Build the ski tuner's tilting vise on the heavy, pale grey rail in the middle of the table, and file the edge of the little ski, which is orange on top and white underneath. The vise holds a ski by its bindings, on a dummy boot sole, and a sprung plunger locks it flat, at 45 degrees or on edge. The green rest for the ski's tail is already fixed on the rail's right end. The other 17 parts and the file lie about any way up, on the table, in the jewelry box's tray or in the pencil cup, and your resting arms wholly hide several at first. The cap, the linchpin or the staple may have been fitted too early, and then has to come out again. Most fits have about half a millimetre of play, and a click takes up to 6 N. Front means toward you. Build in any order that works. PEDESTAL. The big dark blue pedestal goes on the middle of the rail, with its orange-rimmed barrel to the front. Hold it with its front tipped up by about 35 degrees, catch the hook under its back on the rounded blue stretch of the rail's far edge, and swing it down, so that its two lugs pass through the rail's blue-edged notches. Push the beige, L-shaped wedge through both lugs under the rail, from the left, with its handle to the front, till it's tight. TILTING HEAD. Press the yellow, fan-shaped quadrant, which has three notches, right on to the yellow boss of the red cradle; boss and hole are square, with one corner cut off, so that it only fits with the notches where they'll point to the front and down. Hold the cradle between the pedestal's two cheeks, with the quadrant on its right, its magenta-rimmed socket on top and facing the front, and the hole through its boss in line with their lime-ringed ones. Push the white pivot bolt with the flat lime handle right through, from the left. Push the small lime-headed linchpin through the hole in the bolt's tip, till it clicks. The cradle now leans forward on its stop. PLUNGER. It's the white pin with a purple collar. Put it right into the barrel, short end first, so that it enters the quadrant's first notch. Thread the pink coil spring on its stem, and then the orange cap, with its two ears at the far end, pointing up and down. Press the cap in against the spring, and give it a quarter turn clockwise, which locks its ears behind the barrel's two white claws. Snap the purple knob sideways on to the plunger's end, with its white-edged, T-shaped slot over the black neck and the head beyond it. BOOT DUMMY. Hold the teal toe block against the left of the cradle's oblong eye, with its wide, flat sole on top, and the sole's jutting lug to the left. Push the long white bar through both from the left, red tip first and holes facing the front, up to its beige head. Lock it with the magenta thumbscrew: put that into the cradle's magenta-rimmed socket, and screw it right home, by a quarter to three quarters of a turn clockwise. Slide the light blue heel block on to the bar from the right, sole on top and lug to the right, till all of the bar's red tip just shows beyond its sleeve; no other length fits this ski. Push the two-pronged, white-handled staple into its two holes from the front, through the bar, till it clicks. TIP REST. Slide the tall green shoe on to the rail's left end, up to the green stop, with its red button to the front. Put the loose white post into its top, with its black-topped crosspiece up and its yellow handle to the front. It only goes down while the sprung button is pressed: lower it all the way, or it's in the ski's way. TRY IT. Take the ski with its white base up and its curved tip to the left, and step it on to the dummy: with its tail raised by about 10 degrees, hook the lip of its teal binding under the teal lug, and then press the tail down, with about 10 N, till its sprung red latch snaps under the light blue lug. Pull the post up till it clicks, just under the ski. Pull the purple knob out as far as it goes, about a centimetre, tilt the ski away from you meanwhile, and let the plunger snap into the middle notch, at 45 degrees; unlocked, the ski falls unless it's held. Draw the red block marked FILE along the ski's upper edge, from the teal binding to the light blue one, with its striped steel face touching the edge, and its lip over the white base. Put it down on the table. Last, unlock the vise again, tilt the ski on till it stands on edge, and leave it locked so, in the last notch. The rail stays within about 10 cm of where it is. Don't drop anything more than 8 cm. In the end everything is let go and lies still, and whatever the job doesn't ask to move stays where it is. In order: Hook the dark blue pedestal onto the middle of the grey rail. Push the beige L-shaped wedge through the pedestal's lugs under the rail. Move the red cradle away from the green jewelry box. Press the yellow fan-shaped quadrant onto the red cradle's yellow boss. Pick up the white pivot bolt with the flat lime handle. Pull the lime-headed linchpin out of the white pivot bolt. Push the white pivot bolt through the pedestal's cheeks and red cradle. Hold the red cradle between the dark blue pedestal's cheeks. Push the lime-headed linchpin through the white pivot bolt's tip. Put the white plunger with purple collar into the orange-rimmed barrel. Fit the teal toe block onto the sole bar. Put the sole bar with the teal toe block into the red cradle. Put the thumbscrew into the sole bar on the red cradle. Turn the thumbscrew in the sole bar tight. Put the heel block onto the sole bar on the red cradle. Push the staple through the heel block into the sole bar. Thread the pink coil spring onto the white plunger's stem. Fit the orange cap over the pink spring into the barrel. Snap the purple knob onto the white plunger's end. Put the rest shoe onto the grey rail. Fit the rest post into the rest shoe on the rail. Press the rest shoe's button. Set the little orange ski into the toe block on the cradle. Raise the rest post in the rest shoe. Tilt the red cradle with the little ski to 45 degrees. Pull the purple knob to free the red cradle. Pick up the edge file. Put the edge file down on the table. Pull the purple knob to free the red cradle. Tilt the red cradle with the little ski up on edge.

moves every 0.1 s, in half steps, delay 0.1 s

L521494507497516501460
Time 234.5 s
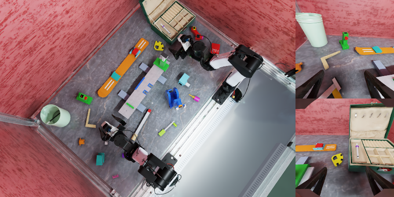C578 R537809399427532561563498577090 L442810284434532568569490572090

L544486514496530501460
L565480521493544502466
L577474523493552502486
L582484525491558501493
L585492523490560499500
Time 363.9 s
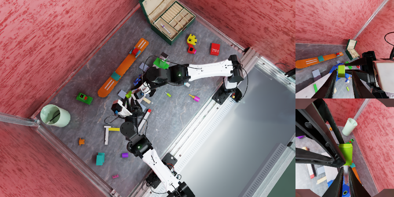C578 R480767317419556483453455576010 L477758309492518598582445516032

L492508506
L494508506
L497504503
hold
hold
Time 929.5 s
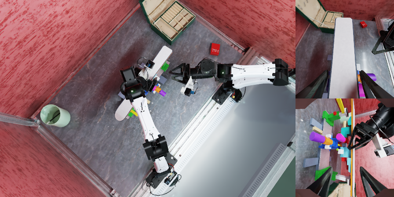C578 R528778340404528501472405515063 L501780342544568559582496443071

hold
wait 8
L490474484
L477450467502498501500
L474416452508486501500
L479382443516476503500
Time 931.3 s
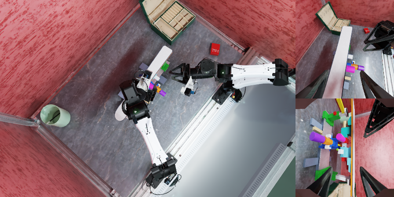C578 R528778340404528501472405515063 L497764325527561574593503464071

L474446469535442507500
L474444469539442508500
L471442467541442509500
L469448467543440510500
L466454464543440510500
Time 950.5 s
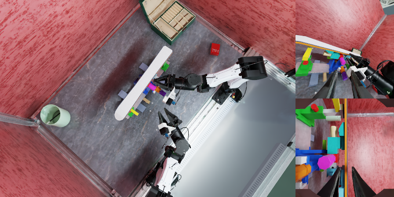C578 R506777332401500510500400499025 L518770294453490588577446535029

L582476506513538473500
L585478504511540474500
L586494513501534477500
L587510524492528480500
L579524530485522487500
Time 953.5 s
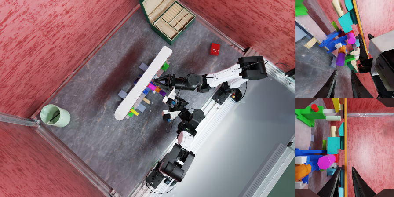C578 R506777332401500510500400499025 L526796316438514578528412538029

L489512496496492505500
L490508497496494505500
L492504498499496504500
L496502499
hold
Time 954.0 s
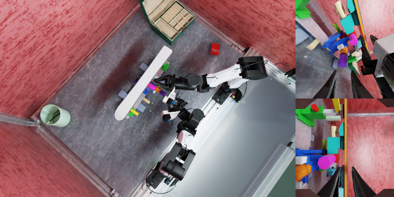C578 R506777332401500510500400499025 L524797315436513575528412539029

hold
hold
hold
R489500503 L491502508497500501510
R477500507499502497500 L484506518499500502510
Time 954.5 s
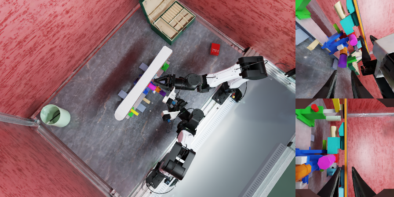C578 R506777332401500510500400499025 L524797315435513575529413539033

R468500509 L480506523499500502506
R463502509497502497500 L485506527
R468508509 L494500525503506499500
R478510510 L501496521503508497500
R479508512 L504496520503508497500
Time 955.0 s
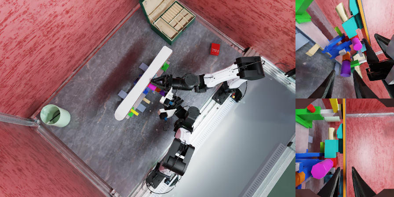C578 R502777331400501510499400500025 L519799318433512573529414541039

R477506512497502497500 L502496520503508499500
R473504512 L497500522503506499500
R471506512 L497502522503506499500
R477508512 L502500520503508499500
R484510512 L506496514503508499500
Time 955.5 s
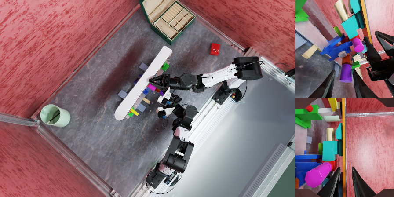C578 R499777331401501510499400501025 L517800320433512573530414541039

R488508511 L509494511503508499500
R488506511 L510496509503506499500
R491504510 L508498509501506498500
R494502504 L508500507501506498500
L506500506
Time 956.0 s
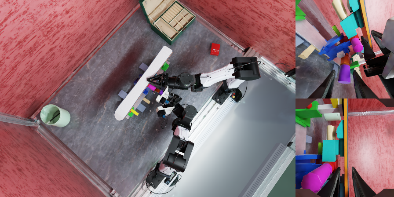C578 R498778333401502511498400501025 L518799321434511574530413540039

L505500504
L503498503
hold
hold
R500500500501500498475 L500500500500498500461
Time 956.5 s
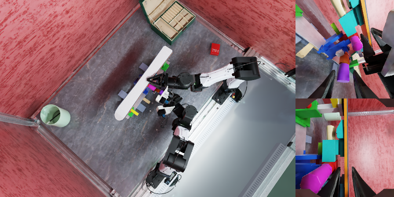C578 R498778333401503511498400502025 L518799322436511576531413539039

R500500500501500498475 L498500499500498500461
R500500500501500498492 L498500499500498500477
R502504501501500498493 L498500499500498500477
R502504501501500498493 L498500499500498500477
hold
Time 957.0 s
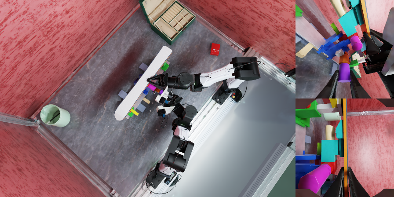C578 R498777333401502511498400502008 L518799322435511576531413539023

hold
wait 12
L510500495500502500490
L517500493
L519502493
L520502490
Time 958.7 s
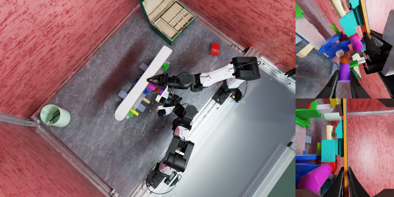C578 R498777333401503510497400502008 L518799322434511575530413539023

L525502489
L525502489
R500502500499500497493 L526504492498508499490
R499502502 L529504495496510499490
R497502501 L533506496496514499490
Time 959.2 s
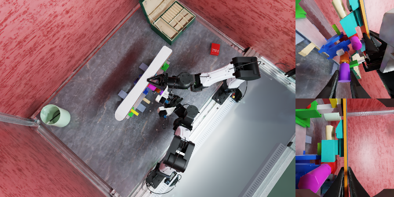C578 R498777333401503510497400502008 L519799321434511574529413539023

L537506497496516499490
L536504499496516501490
L534504498496516501490
L532504498496516499490
L532504500496516499490
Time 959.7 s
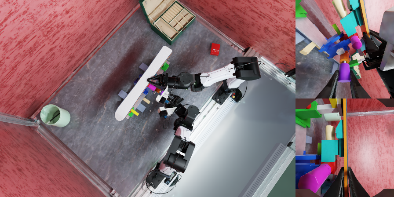C578 R498777333401503510497400502008 L520799320434511574529413539023

L532504500496516499490
L532504500496516499490
L528504498496514499490
L525504500498512499490
L525504500498512499490
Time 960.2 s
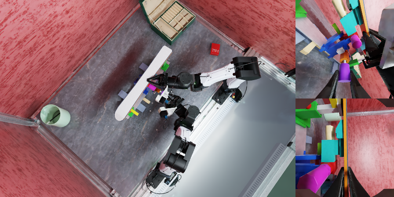C578 R498777333401504510497400502008 L520799320434511574530413540023

R492496506493500489493 L525504500498512499490
R486494510485500481493 L525502500498512499490
R481492515481500473493 L525502500498512499490
R480494517478500472493 L525504500498512499490
R480496517476500471493 L525504500498512499490
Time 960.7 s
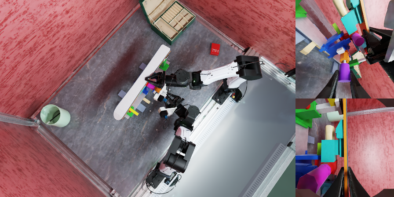C578 R495776334402516509485402509008 L520799320434511574530413540023

R482496517474500471493 L525502500498512499490
R488498511481502479493 L525502500498512499490
R488500511483502482493 L525502500498512499490
R486500512484502484493 L525504500498512499490
R486500512485502482493 L525502500498512499490
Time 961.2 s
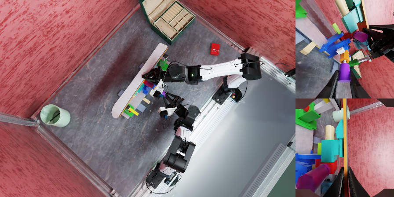C578 R492775337406532506470407520008 L520799320434511574530413540023

R486500512485502482493 L525502500498512499490
R486500512487502483493 L525502500498512499490
R486500512487502483493 L525504500498512499490
R489500509489502488493 L525502500498512499490
R494500506492502493493 L525502500498512499490
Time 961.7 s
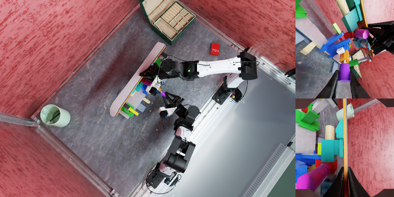C578 R489775339410544504459413528008 L520799320434511574530413540023

L525504500498512499490
L525504500498512499490
L525502500498512499490
L525502500498512499490
L525502500498512499490
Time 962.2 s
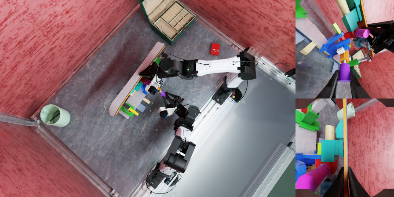C578 R489775339411545504458414530008 L520799320434511574530413540023

L525502500498512499490
L525502500498512499490
L519502500498510499490
L512502502498508499490
L508500502498508499490
L501500503498506499490
L497500503500504500490
L492498504
L493498502
L496498501
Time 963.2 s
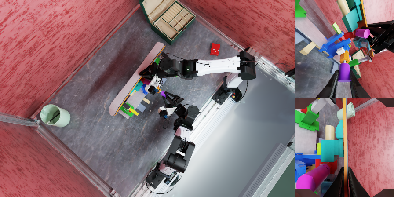C578 R489775339411545504458414530008 L520799321434511574530413540023

L496498501
L496498501
L496498501
L496500501
L496498501
L496498501
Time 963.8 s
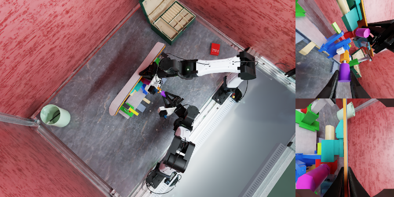C578 R489775339411545504458414530008 L520800321435512575530413539023

L496498501
hold
hold
L500498500500498500517
L500498500500498500517
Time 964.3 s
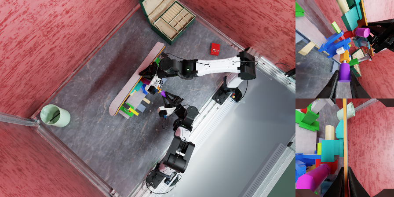C578 R489775339411545504458414530008 L520800321436512576531413539024

L500498500500498500515
hold
hold
hold
hold
L496498499
